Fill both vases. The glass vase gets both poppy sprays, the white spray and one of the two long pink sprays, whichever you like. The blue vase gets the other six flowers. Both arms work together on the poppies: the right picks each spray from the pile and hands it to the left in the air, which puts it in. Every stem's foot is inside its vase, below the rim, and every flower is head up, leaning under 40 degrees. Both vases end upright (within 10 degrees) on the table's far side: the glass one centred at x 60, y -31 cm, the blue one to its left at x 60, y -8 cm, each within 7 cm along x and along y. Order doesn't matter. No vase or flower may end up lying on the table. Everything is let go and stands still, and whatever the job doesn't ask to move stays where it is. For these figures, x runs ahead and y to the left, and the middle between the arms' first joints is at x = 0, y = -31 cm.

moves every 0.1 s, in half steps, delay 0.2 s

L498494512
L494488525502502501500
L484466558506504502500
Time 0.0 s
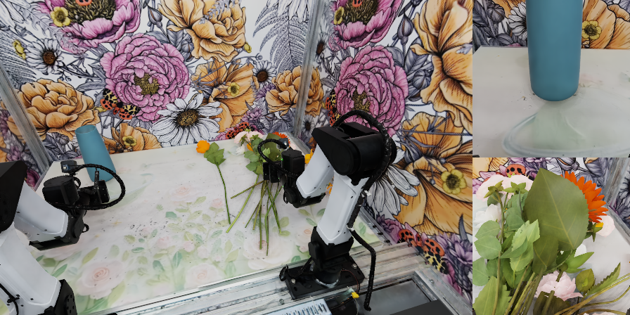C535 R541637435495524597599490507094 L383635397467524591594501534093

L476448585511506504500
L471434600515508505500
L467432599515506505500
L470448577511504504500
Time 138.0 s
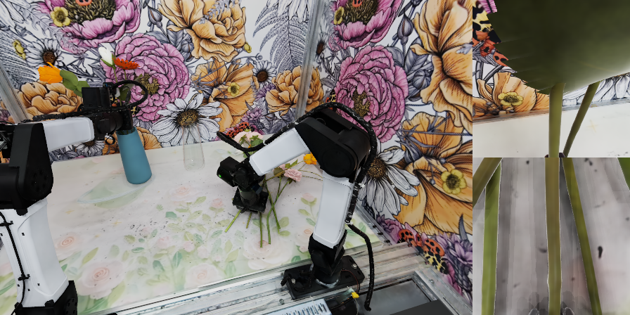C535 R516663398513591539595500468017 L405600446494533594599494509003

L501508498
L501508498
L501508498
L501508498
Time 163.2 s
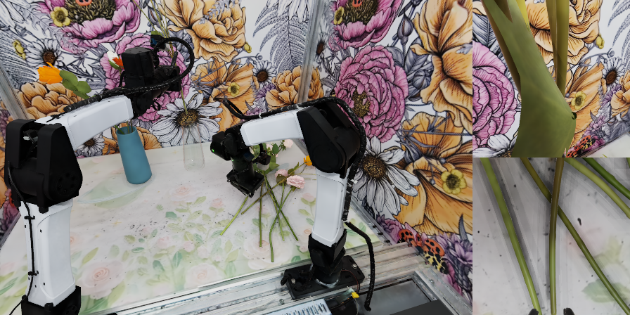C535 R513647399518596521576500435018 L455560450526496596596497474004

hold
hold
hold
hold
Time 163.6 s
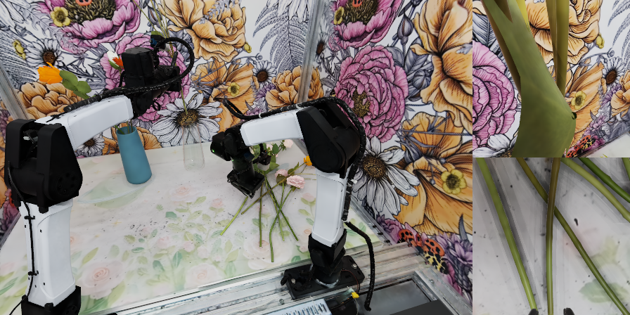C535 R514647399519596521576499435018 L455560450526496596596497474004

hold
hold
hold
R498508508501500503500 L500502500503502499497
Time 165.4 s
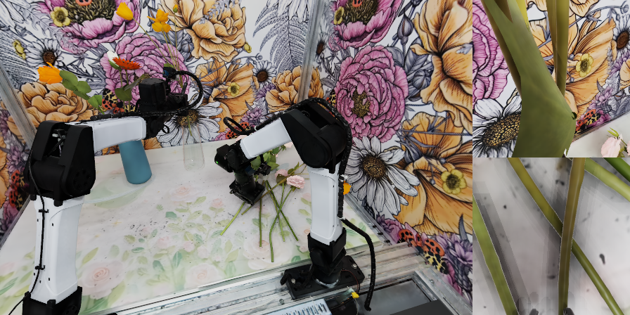C535 R515661403519595524576501434018 L457586458526505596596497474004

R510516495 L499572525479500506497
R508514494 L497578522475500507497
R508512494 L497570518477500507497
R508512494 L495568515477500507497
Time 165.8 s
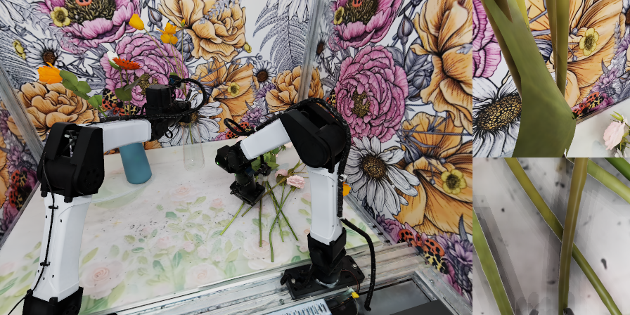C535 R515662404519595524575501434018 L458596461526514595597497474004

R508512494 L495562511479500506497
R508512494 L493556508481500507497
R508512494 L494550506484500505497
R506512494 L494544506486500504497
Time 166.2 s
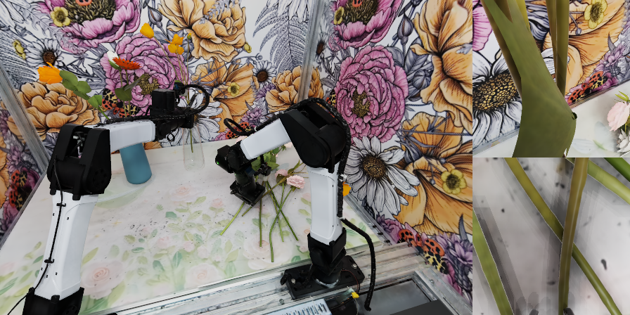C535 R516662404519595524576501435018 L459604463525525593597498474004

R506510494 L494536506489500503497
R506510494 L494532506491500503497
R506510494 L492530506491500503497
R506510494 L492528504491500503497
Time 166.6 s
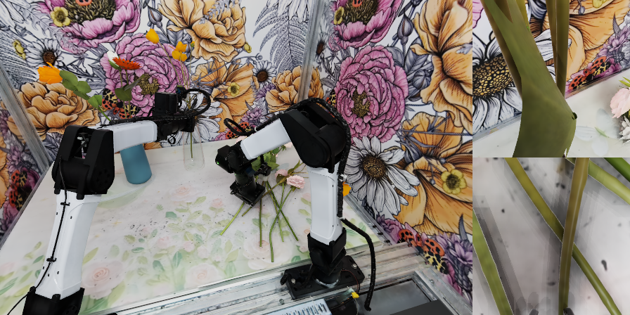C535 R516662404519595524576501435018 L459610464525531592597498475004

R506510494 L494526506493500502497
R506510494 L493524508493500502497
R506510494 L494520506
R506510494 L494520505
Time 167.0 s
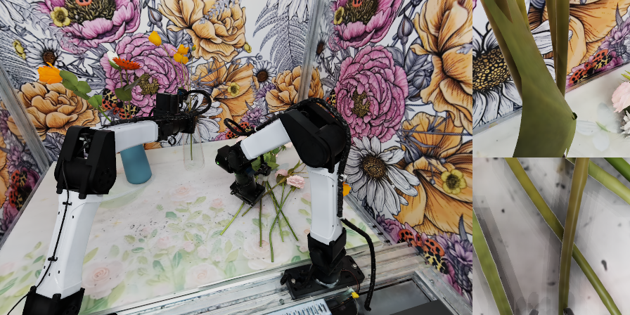C535 R516662404519595524576501435018 L459612464525534591597498475004

R506510494 L493522502
R506510494 L493520502
R506510494 L493520502
R506510494 L493520502
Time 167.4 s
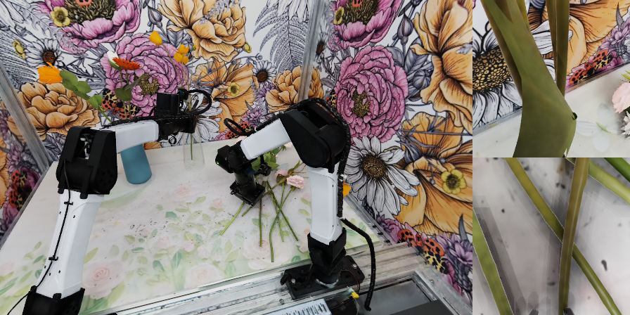C535 R516662404519595524576501435018 L459612465525534591597498475004

R506510494 L493520502
R506510494 L494520500
R506510494 L494518500
R506510494 L496518501
R506510494 L496518501
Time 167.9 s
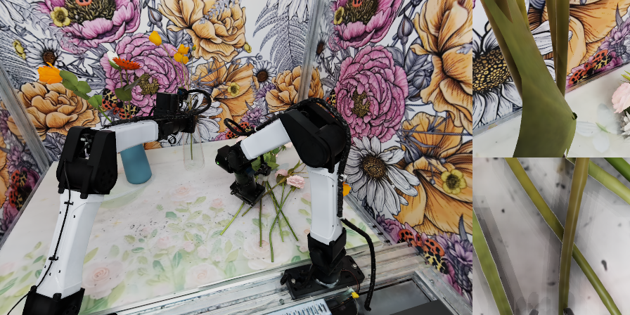C535 R516662404519595524576501435018 L459612465525534591597498474004

R506510494 L496518501
R506510494 L496518499
R506510494 L496518499
R506510494 L496518499
R506510494 L498518499
R506510494 L499516497
R506510494 L499516497
R506510494 L499516497
R506510494 L498516499
R506510494 L498516499
R506510494 L499516497
R506510494 L499514497
R506510494 L499514497
R506510494 L499514497
R506510494 L499514497
R506510494 L499514497
R506510494 L499514497
R506510494496500499482 L499514497
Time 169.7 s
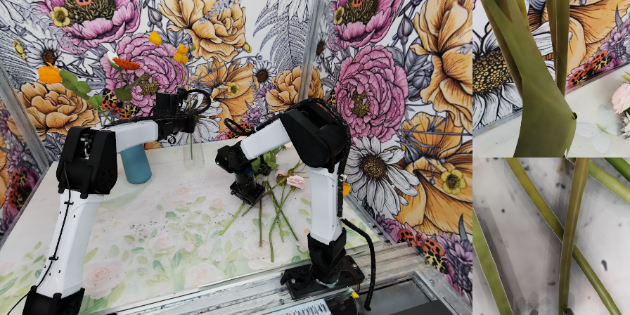C535 R516662404519595524576501435018 L459612465525534591596498474004

R506510494496500499482 L499514497
R503510497498500499495 L499514497
R497508501 L499514497
R496508501 L499514497
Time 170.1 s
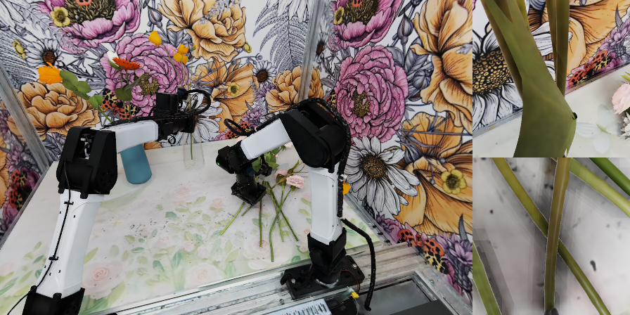C535 R517662403521595522576498435000 L459612465525534591596498474004

R496508501 L499514497
R496508501 L499514497
R496508501 L499514497
R496508501 L499514497
R496508501 L499514497
R496508501 L499514497
R497508501 L499514497
R497508501 L499514497
R496508501 L499514497
R496508501 L499514497
R496508501 L499514497
R496508501 L499514497
R496508501 L499514497
R497508501 L499514497
R499502497 L499514497
R500498492497502501500 L499514497
R498486487496502501521 L499514497
R497476482496502499521 L499514497
R496466480496502499515 L499514497
R491456481 L499514497
R483454493501502504500 L499514497
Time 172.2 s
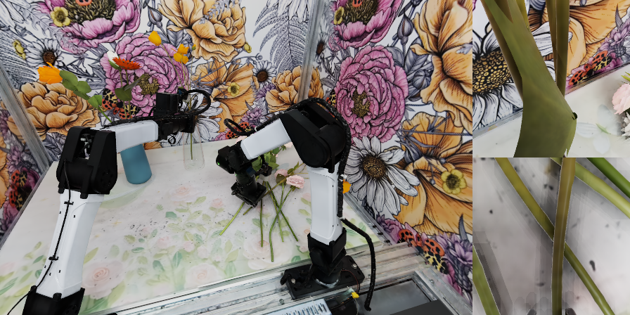C535 R518662402522595521576497435020 L459612465525534591596498474004

R477452501506500508500 L499514497
R476458503505500510500 L499514497
R479462500505500510500 L499514497
R479462502505500510500 L499514497
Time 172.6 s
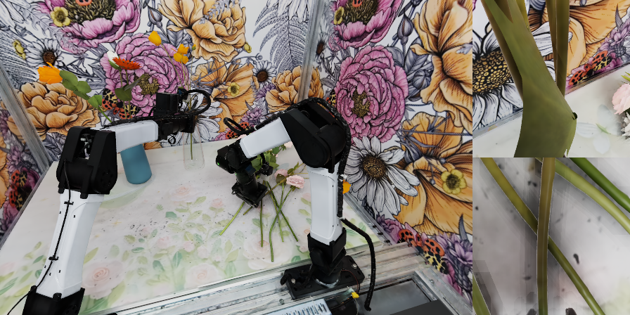C535 R518661401524595519575494434020 L459612465525534591596498474004

R479462502505500510500 L499514497
R479462502505500510500 L499514497
R479462502505500510500 L499514497
R480468502506500508500 L499514497
R487480500503500505500 L499514497
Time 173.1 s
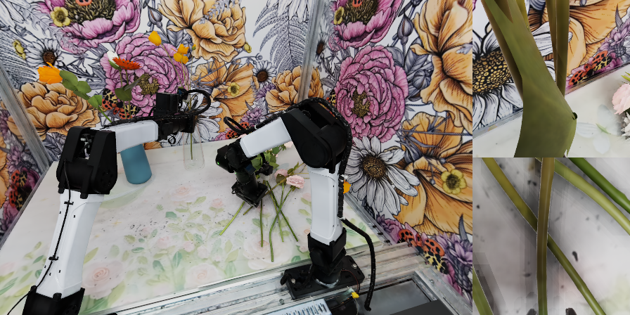C535 R518659401523595519575495434020 L459612465525534591596498474004

R497496497 L499514497
R501502496 L499514497
L499514497
L499514497
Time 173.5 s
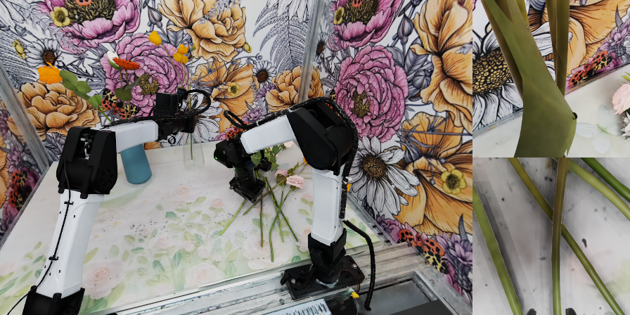C535 R516656401520596521575499434020 L459612465525534591596498474004

L499514497
L499514497
L499514497
R502504501 L499514497
R504504499502500501500 L499514497
R505504497 L499514497
R505506497 L499514497
R507506498502500501500 L499514497
R506512502504498501500 L499514497
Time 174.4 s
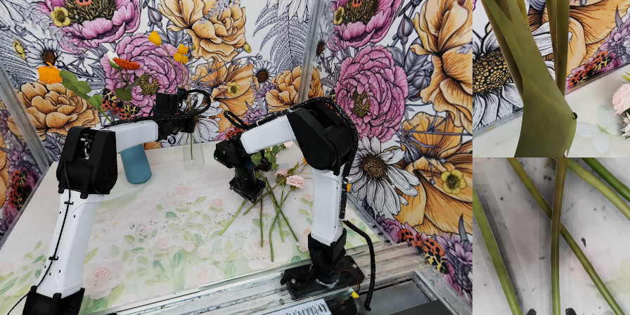C535 R516656401520596521575499434020 L459612465525534591596498474004

R505518506 L499514497
R506524508 L499514497
R507528511 L499514497
R508530509502498501500 L499514497
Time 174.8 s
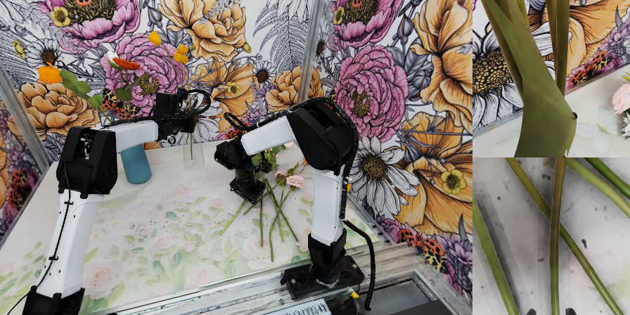C535 R516657401519596522575500434020 L459612465525534591596498474004

R511532505 L499514497
R513534504 L499514497
R516534503 L499514497
R514532502 L499514497
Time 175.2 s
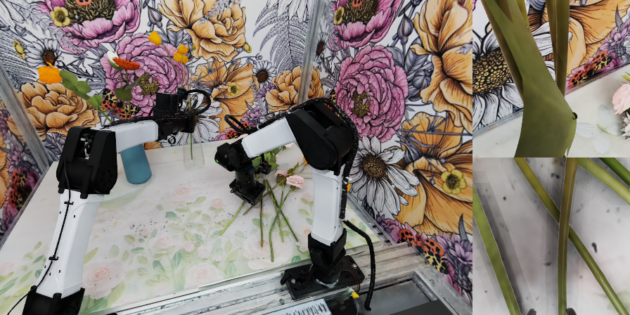C535 R515659402517596524576503435020 L459612465525534591596498474004

R517530499495500494500 L499514497
R518530497494500494500 L499514497
R518528495494500494500 L499514497
R518524497495500494500 L499514497
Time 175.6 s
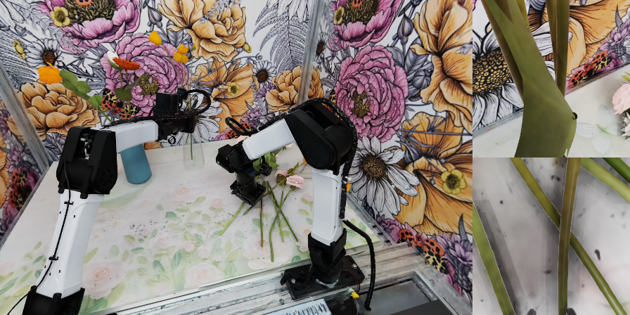C535 R515661402517596524576503435020 L459612465525534591596498474004

R516522496495500494500 L499514497
R514522496495500494500 L499514497
R514520496495500494500 L499514497
R514520496495500494500 L499514497
R513516498 L499514497
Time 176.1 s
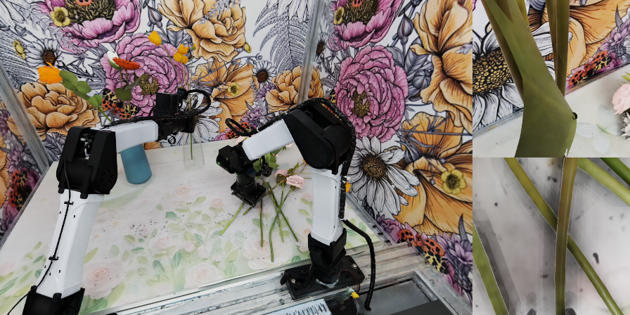C535 R516662402518596524576502435020 L459612465525534591596498474004

R509510499 L499514497
R504504501 L499514497
L499514497
L499514497
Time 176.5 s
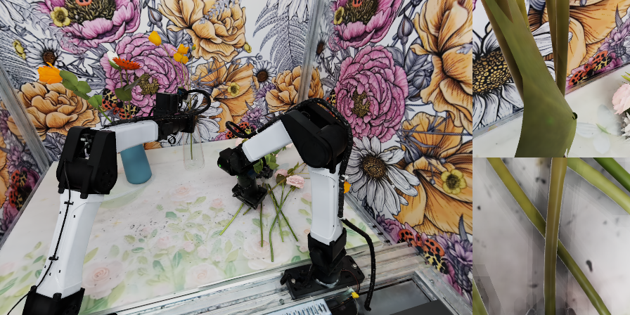C535 R517664402519596522576500435020 L459612465525534591596498474004

L499514497
L499514497
L499514497
L499514497
L499514497
L499514497
L499514497
R502502501500500500480 L499514497
R502502501500500500480 L499514497
R503502499500500500493 L499514497
R503502497 L499514497
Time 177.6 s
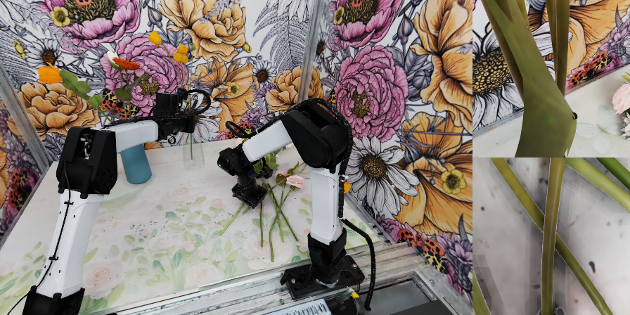C535 R517664402519596522576500435006 L459612465525534591596498474004

R503502497 L499514497
R503502497 L499514497
R503502497 L499514497
R503502497 L499514497
R503502497 L499514497
R503502497 L499514497
R503502497 L499514497
R503502497 L499514497
R503502497 L499514497
R503502497 L499514497
R503502497 L499514497
R503502497 L499514497
R503502497 L499514497
R503502497 L499514497
R503502497 L499514497
R509498499499500496496 L499514497496500501521
R515492500500500494496 L499514497496500501521
R525476506501500490496 L499514497496500501516
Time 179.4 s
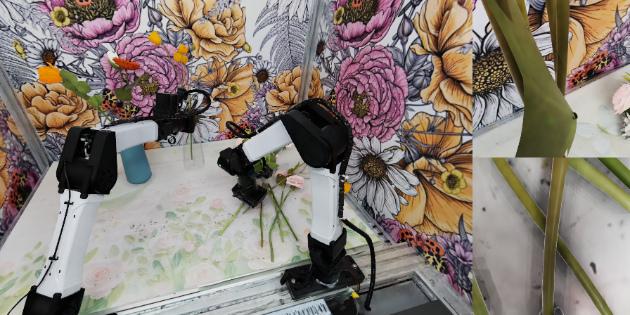C535 R517664402519596523576500435005 L459612465525534591596498474006

R534460513502498486496 L499514497
R538432518510496480496 L498510493
R532404525517494478496 L497506489
R516404530522494484496 L497506489
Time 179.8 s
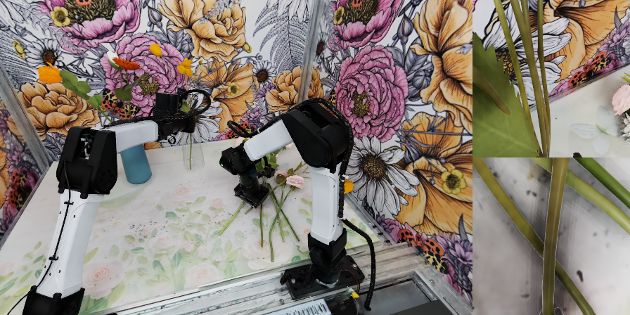C535 R521664402522595520576496435005 L459612465526533591596497474023

R506392529530490484496 L494498479
R504388522534486479496 L490492470493500502500
R502396515531486480496 L491490468493500502500
R489386515538480480496 L488476457495500503500
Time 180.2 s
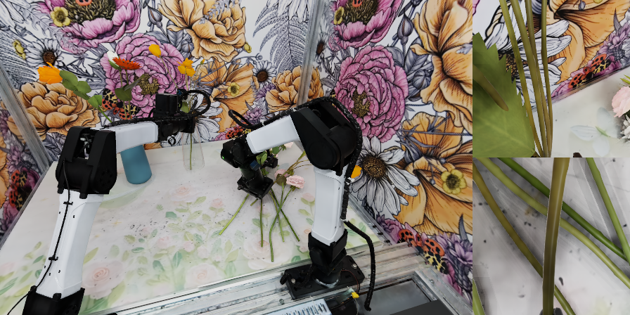C535 R524654404529592527577494436005 L459612465526532591596497473023

R483382514542476479496 L485464445
R486398512537480482496 L487464448
R474398515541476488496 L487450440
R466398517544472493496 L489434428502504501500
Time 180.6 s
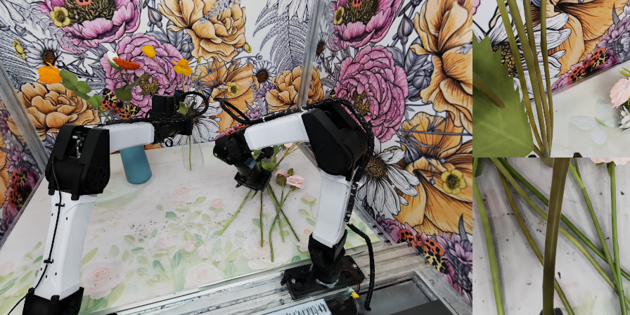C535 R522643404534585541583494444005 L457612460526534591596497474023

R468410515537476495496 L492432437
R462418515537474501496 L498418430507508498521
R457426518536476505496 L503404428514510496521
R452428519537474509496 L506396420516512495512
